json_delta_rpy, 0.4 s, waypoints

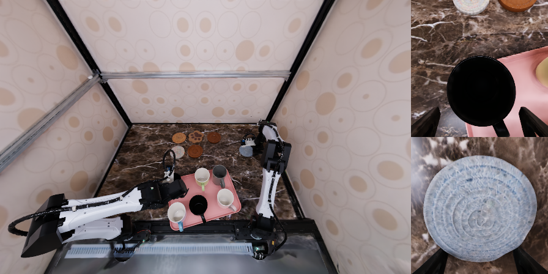R 470 -407 14, 2 10 -100, 100 -5 1, 81. L 187 111 105, 58 0 -81, -2 -100 -2, 94. Camera -61 -58 798, 64 -1 -77, -1 -100 0

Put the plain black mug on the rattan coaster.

{"right": {"position": {"x": 3.2, "y": 69.1, "z": 6.8}, "rotation": {"roll": 7.1, "pitch": -0.4, "yaw": 2.3}}, "left": {"position": {"x": 24.3, "y": -7.9, "z": -24.5}, "rotation": {"roll": -1.0, "pitch": 0.6, "yaw": -1.5}}}
